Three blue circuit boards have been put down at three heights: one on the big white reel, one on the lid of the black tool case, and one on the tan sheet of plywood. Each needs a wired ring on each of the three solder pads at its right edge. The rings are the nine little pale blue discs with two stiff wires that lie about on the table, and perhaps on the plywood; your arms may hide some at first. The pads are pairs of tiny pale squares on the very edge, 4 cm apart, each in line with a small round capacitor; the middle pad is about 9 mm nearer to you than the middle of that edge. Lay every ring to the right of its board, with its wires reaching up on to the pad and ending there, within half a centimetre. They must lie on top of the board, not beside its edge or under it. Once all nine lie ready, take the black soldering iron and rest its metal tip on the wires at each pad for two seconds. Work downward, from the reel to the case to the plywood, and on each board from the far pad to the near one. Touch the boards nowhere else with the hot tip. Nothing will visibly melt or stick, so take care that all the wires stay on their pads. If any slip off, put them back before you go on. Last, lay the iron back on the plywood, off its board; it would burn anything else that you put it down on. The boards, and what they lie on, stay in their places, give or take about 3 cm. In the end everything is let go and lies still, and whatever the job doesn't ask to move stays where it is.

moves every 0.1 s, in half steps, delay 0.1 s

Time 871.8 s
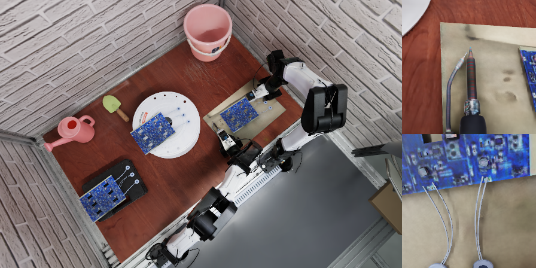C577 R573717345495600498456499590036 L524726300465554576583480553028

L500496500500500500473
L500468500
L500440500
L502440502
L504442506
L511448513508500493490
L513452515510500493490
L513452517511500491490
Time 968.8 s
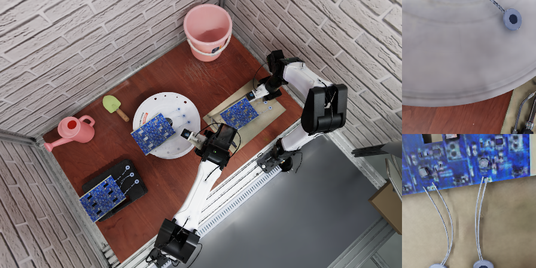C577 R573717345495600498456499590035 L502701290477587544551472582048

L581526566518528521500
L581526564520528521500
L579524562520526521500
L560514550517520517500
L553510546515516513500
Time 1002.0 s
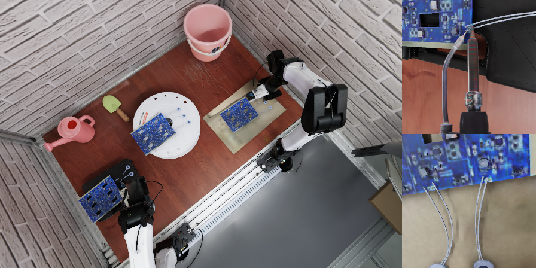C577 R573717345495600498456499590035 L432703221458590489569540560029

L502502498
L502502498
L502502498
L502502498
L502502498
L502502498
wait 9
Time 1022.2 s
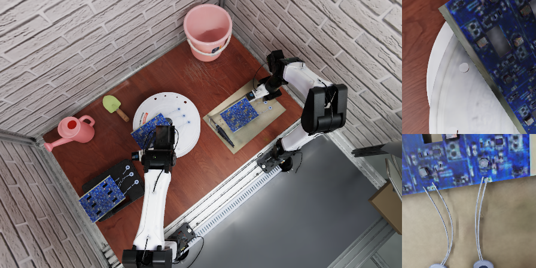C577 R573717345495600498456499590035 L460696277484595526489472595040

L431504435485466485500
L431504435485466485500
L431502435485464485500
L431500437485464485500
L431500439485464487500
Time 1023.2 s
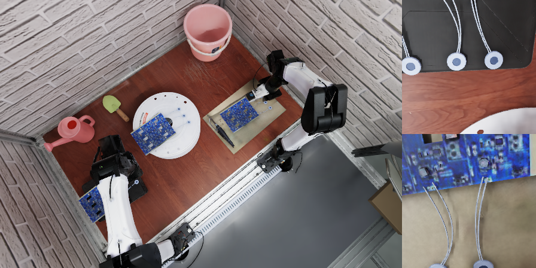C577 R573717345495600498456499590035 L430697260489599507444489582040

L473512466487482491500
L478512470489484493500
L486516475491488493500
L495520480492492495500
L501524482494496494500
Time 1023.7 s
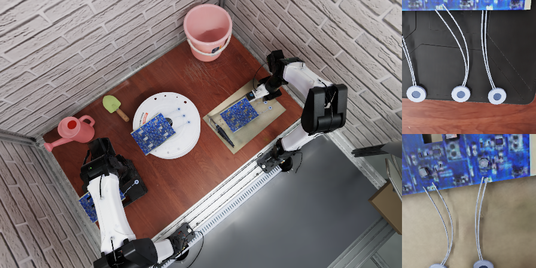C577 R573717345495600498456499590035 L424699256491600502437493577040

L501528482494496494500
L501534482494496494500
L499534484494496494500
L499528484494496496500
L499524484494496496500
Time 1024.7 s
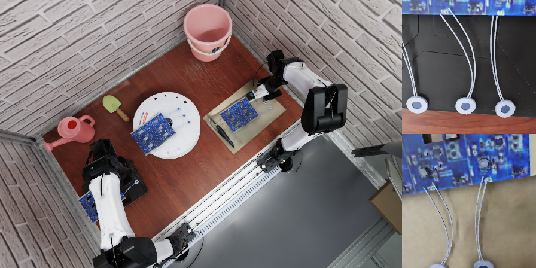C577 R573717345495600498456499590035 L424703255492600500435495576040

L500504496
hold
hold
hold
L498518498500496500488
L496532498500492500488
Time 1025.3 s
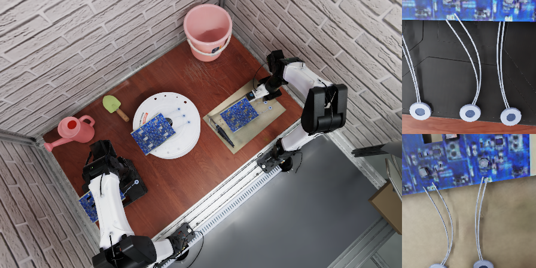C577 R573717345495600498456499590035 L424704254493600499435496576037

L494540500500490500494
L492528507502492500500
L493522509504496502500
L495520508
L496516506
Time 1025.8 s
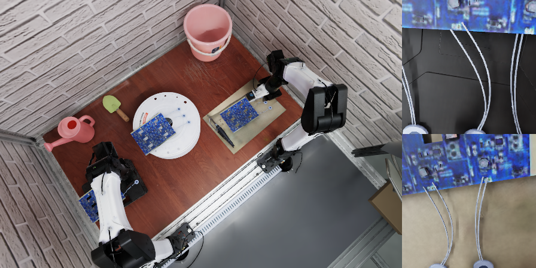C577 R573717345495600498456499590035 L424710253494600497432498573028

L496514506
L496512506
L496514506
L496512506
L498514506
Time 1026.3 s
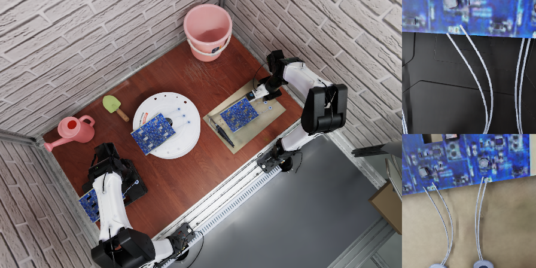C577 R573717345495600498456499590035 L423713253493600498432497573028

L498516504
L498514502
L498510504
L498510504
L498510504
L498510504
L498510504
L498510504
L498510504
L498510504
L498510504
L498510504
L498510504
L498510504
L500506502
L500504498
L500504498502498500492
L500504500502498500492
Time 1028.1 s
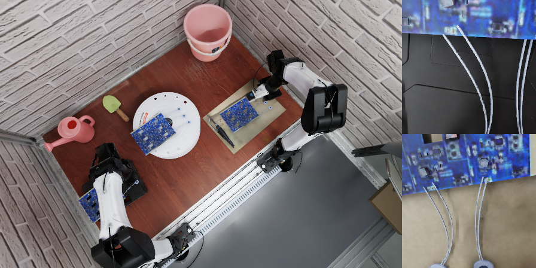C577 R573717345495600498456499590035 L423714253493600498432497573027

L500504500500498500495
hold
hold
hold
L500504500500500500491
L500504500500500500491
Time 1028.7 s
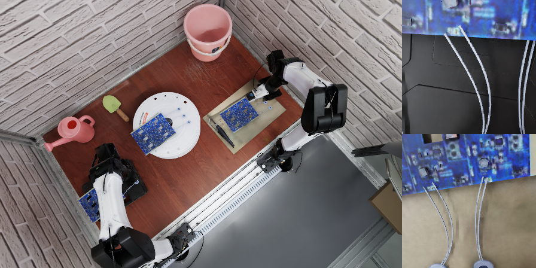C577 R573717345495600498456499590035 L423714253494600498432497573019

L500504500500500500495
hold
L500504500
hold
L500486504500500500506
L503470508
L505468512
L509468515
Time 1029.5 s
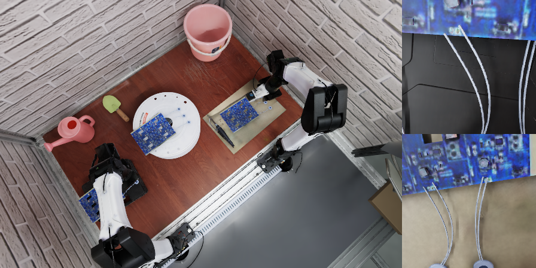C577 R573717345495600498456499590035 L423713253494600498431497572016

L513470517
L515476513
L515478511
L511480507
L508480505
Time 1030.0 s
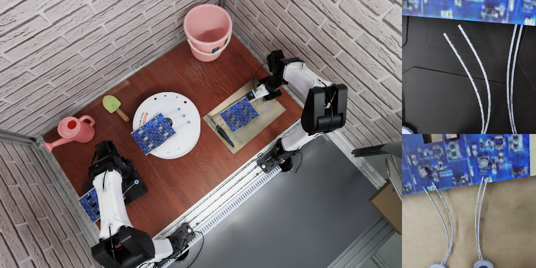C577 R573717345495600498456499590035 L424712255494600498430497571016

L506480506
L506482504
L506490500
L504494498
L502496500
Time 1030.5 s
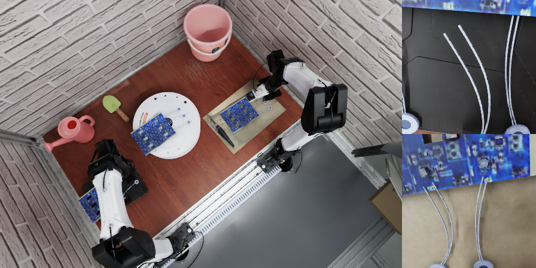C577 R573717345495600498456499590035 L425710256494600498431497572016

L500494502
L498496504
L498496504
L498496502
hold
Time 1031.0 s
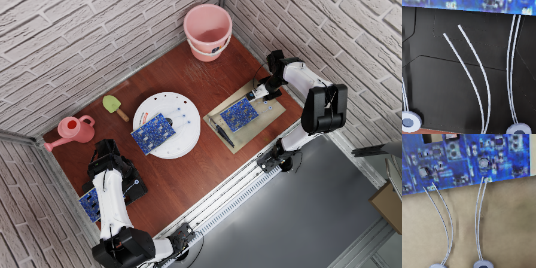C577 R573717345495600498456499590035 L425710255494600497431498572016

hold
L490494495502496500500
L481490489502492500500
L483490491502492500500
L483492489502492500500
L485496489500492500500
L489504489500492500500
L491512491500494500500
L493516492
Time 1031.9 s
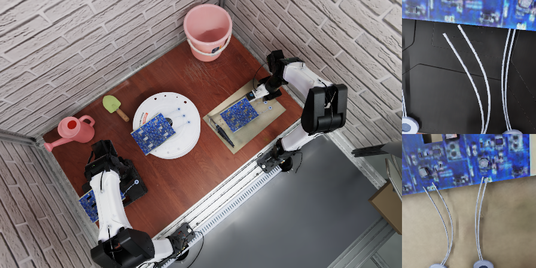C577 R573717345495600498456499590035 L423709255494600498429497570016

L493522492
L493528490
L493530490
L493524492
L493520492
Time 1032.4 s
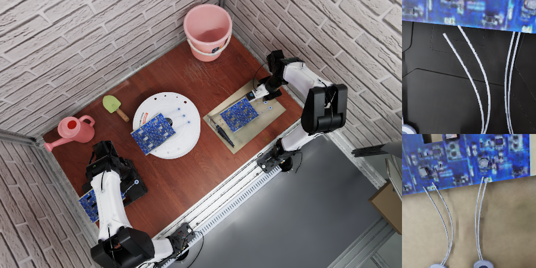C577 R573717345495600498456499590035 L423711255494600498429497570016

L493516492
L493516490
L495516490
L495516490
L495514492
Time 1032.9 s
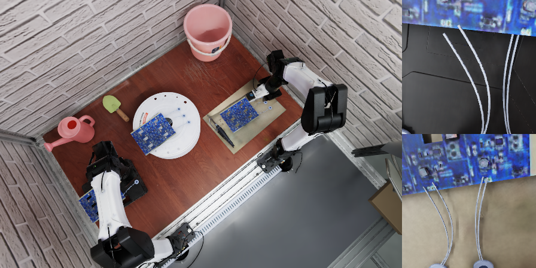C577 R573717345495600498456499590035 L423712255494600498428497570016

L498510496
L498506500
L500506500
L500504498
L502504498
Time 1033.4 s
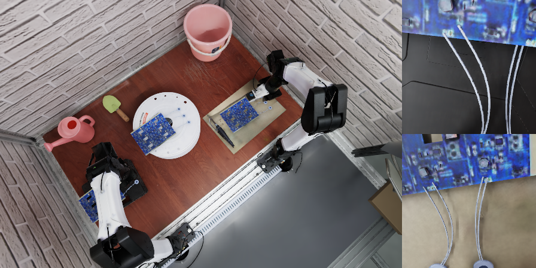C577 R573717345495600498456499590035 L422713254494600498428496569016

L502504498
L502504498
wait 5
L502500498
hold
hold
hold
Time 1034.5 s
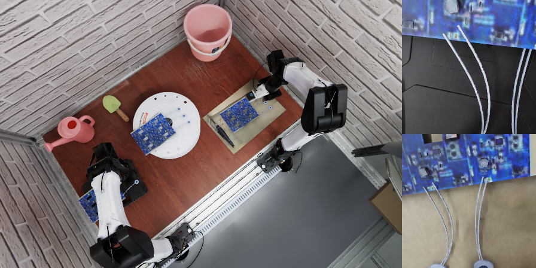C577 R573717345495600498456499590035 L422713253494600497428498569016

hold
L500498502500500500514
L500498502500500500508
hold
hold
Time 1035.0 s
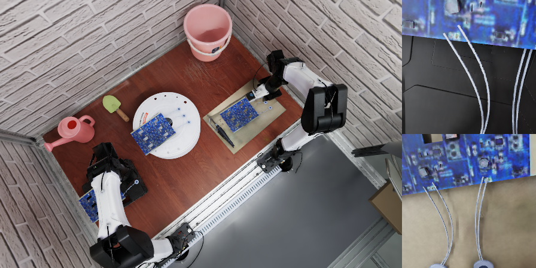C577 R573717345495600498456499590035 L422713253494600497428498569025

hold
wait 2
L500482502
L500466500
L500450502
L500442500
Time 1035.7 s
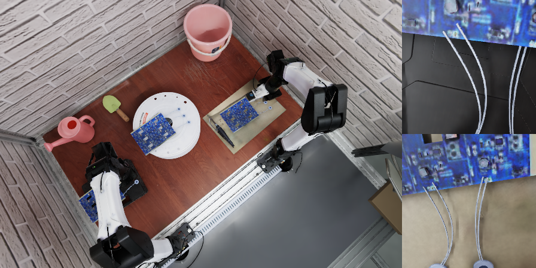C577 R573717345495600498456499590035 L422711254494600498427497569024

L493440513504496496512
L486442527510494493512
L484454531509492491507
L486472525507492487500
L495490510501494488500
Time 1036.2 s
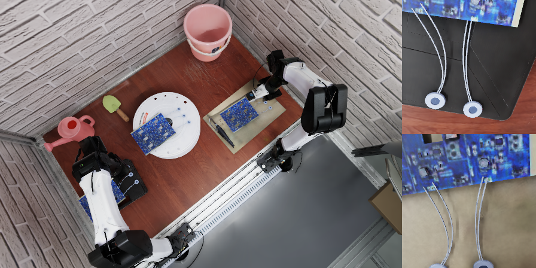C577 R573717345495600498456499590035 L419700260495600504426493567035

L500498504499496492500
L502506498
L502510498
L500516500
L500522500
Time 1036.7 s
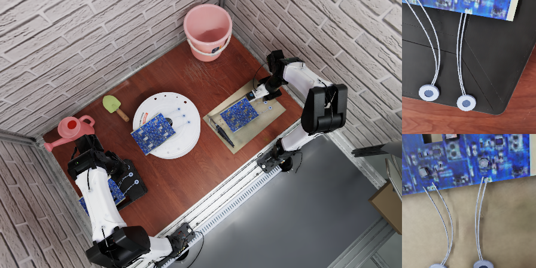C577 R573717345495600498456499590035 L418700261498600505424496565035

L500528500
L498526500
L498518502
L498512502
L498510500
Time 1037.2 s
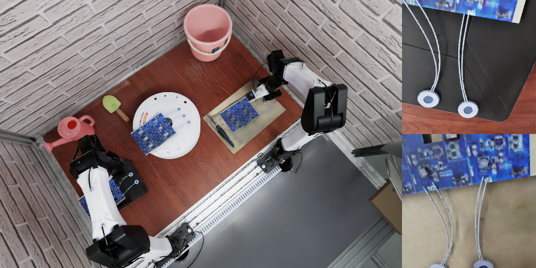C577 R573717345495600498456499590035 L418702261499600504424496565035

L498510500
L500510500
L500508500
L500506500
hold
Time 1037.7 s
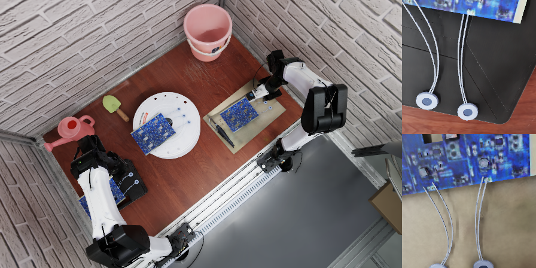C577 R573717345495600498456499590035 L418703261499600504424496565035

hold
hold
hold
L500518498
L500534498
L500542498
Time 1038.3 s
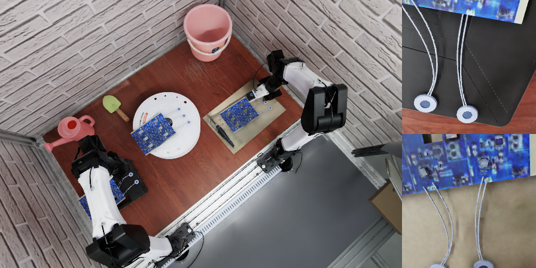C577 R573717345495600498456499590035 L419705261499600504424497565035

L496526504
L493520509
L493516509
L496514504
L496512504
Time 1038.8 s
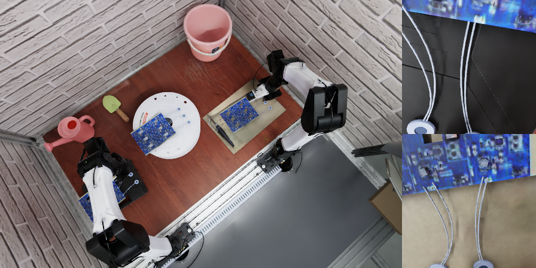C577 R573717345495600498456499590035 L419711261499600504424497565035

L496510504
L496510504
L498510502
L498512502
L498514502
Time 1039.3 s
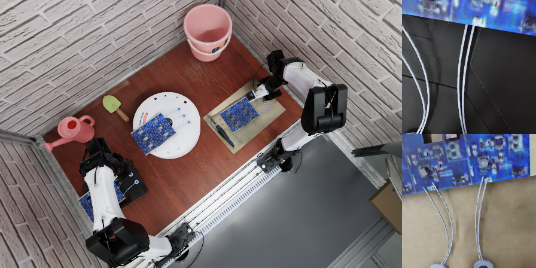C577 R573717345495600498456499590035 L419713261499600504424497565035

L498512502
L498510502
L498510502
L498510502
L498510502
L498510502
L498510502
L498510502
L498510502
L498508502
L498510502
L498510502
L498510502
L502506502502500500493
L504502502502500500493
L504502504502500500487
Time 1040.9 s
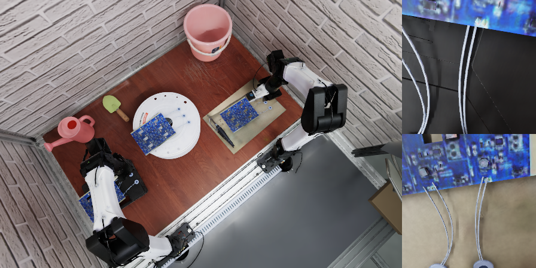C577 R573717345495600498456499590035 L419714261499600504424497565031

L502502504500500500491
L502502504500500500495
L502502504
L502502504
L502502504
L500502504500500500490
L500502502500500500490
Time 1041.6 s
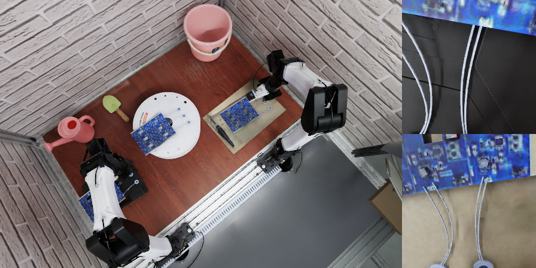C577 R573717345495600498456499590035 L419714261500600504424497564019

L500502502500500500495
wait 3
L496500500502500498506
L492496501506500496500
L494496502506502496500
L494496502
L494496502
L494496502
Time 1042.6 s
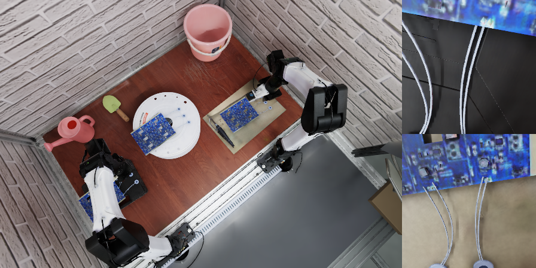C577 R573717345495600498456499590035 L419714261501600505423497564016

L494496502
L494496502
L494496502
L494496502
L494496502
L496496502
L494496502
L496496502
L496496502
L503496510
L507496516
L511496519
L512496521
L514496525
L516496529
L520496533
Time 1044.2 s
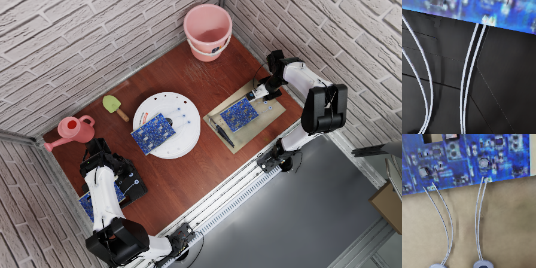C577 R573717345495600498456499590035 L419714261500600504423497563016

L520496531
L516496527506504498500
L514496521506504498500
L514496521506502496500
L514496521506502496500
L514496521506504496500
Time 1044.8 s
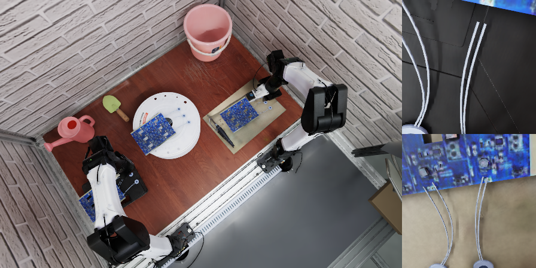C577 R573717345495600498456499590035 L420714263499600504423497563016

L511496517504504498500
L507496514
L505496508
L502496506
hold
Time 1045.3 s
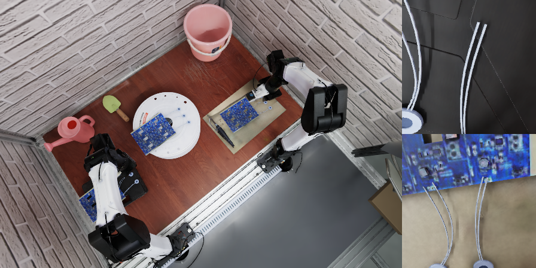C577 R573717345495600498456499590035 L422714265501600506423497564016

L498496498
L496496496
L496496496
L496496496
L496496496
L496496496
L496496496
L498496496
L498480496
L498462496494500504500
L498464496494500504500
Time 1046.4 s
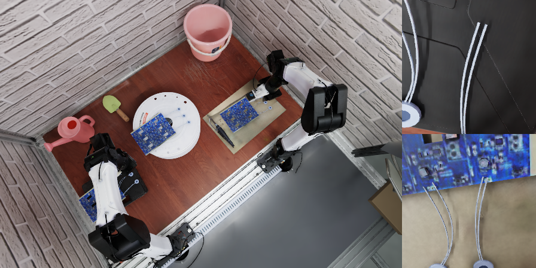C577 R573717345495600498456499590035 L422713266501600507424496564016

L501478490494500502500
L505498482492498501500
L505502480492498501500
L503502484494498500500
L503502484494498500500
